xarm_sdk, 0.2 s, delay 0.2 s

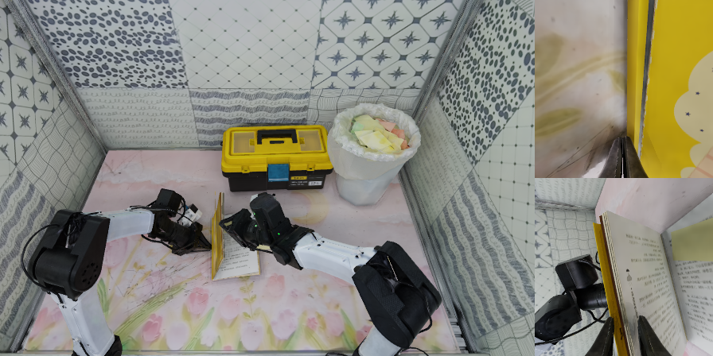R 322 45 147, 43 76 -48, -15 -46 -87, 22. L 327 117 12, 3 -64 -77, 6 -77 64, 0. Camera -111 -64 884, 63 0 -78, 0 -100 0
right.set_servo_cartesian([321.6, 44.8, 147.4, -118.7, -4.7, -26.9])
right.set_gripper_position(212)
left.set_servo_cartesian([327.5, 117.1, 12.1, 140.3, 0.8, 3.8])
left.set_gripper_position(0)

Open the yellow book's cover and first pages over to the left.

right.set_servo_cartesian([326.8, 36.5, 138.6, -120.3, -4.7, -28.4])
right.set_gripper_position(210)
